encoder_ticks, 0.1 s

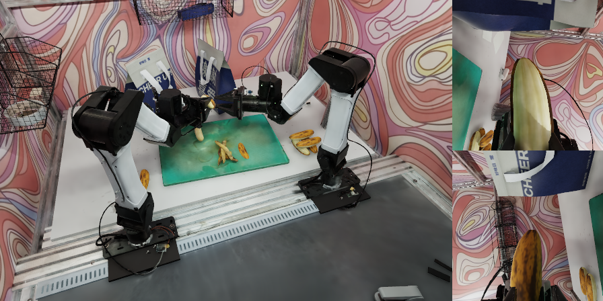R joints 27 95 32 60 -34 96, 333 -33 174, 49 87 -5, -15 3 -99, 30. L joints -36 89 34 49 18 -92, 325 5 182, 58 -81 -11, 13 -4 99, 25. Camera -475 210 709, 70 -23 -67, -32 -95 -1
2356,3124,2408,2726,1666,3141,30,1639,3062,2435,2601,2255,998,25

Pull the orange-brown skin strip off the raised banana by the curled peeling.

2372,3137,2436,2711,1689,3143,31,1638,3064,2435,2600,2252,999,23
